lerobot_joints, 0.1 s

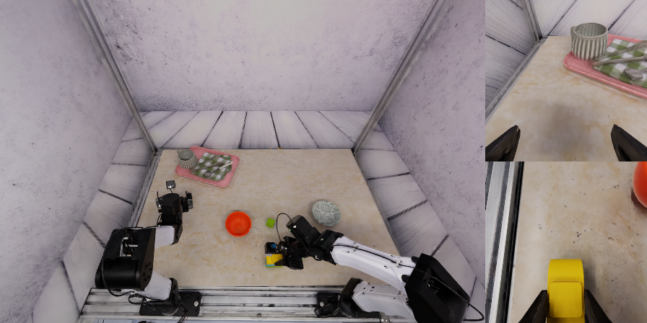R joints 44 72 31 -25 -27 -42, 138 -73 63, -2 57 -82, 100 2 -1, 31. L joints 2 89 25 38 -15 -3, 386 351 97, 87 26 -42, 25 -96 -8, 88. Camera -95 51 895, 65 1 -76, 1 -100 0
{"right_j1.pos": 44.1, "right_j2.pos": 71.7, "right_j3.pos": 31.3, "right_j4.pos": -25.4, "right_j5.pos": -26.7, "right_j6.pos": -42.4, "right_grip.pos": 35, "left_j1.pos": 1.8, "left_j2.pos": 89.5, "left_j3.pos": 24.9, "left_j4.pos": 37.7, "left_j5.pos": -15.0, "left_j6.pos": -3.1, "left_grip.pos": 100}

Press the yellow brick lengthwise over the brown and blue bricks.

{"right_j1.pos": 44.1, "right_j2.pos": 72.7, "right_j3.pos": 30.0, "right_j4.pos": -29.6, "right_j5.pos": -24.3, "right_j6.pos": -42.3, "right_grip.pos": 0, "left_j1.pos": 1.8, "left_j2.pos": 89.5, "left_j3.pos": 24.9, "left_j4.pos": 37.7, "left_j5.pos": -15.0, "left_j6.pos": -3.1, "left_grip.pos": 100}
